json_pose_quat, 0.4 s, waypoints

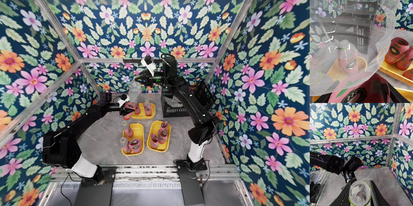R 399 -3 474, 19 98 -8, 98 -19 -8, 28. L 387 72 233, 21 -90 -39, -98 -22 -2, 62. Camera -56 -50 803, 63 -7 -78, -11 -99 0
{"right": {"position": [0.399, -0.003, 0.474], "rotation": [0.453, -0.584, -0.445, -0.506], "gripper": 0.028}, "left": {"position": [0.387, 0.072, 0.233], "rotation": [0.341, 0.647, -0.524, 0.436], "gripper": 0.062}}

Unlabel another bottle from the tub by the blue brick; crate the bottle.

{"right": {"position": [0.395, -0.001, 0.469], "rotation": [0.463, -0.580, -0.453, -0.494], "gripper": 0.000}, "left": {"position": [0.386, 0.072, 0.239], "rotation": [0.338, 0.638, -0.529, 0.445], "gripper": 0.058}}
